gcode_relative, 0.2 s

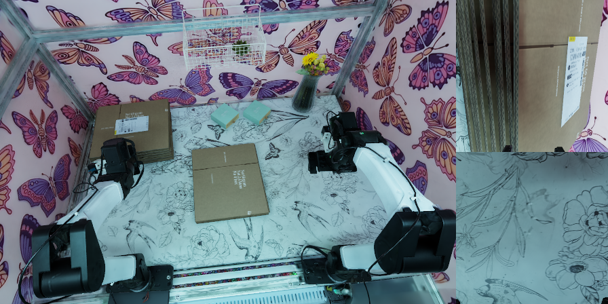R 296 -304 148, 24 1 -97, -1 -100 -1, 94. L 392 369 140, 76 26 -59, 59 9 80, 30. Camera -82 12 876, 53 0 -85, -4 -100 -3

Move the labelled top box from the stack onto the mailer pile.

T1 G91 G1 X0.0 Y0.0 Z0.0 A0.0 B0.0 C0.0 S94.8
T2 G91 G1 X-15.3 Y-2.1 Z31.2 A0.1 B0.1 C0.0 S71.3
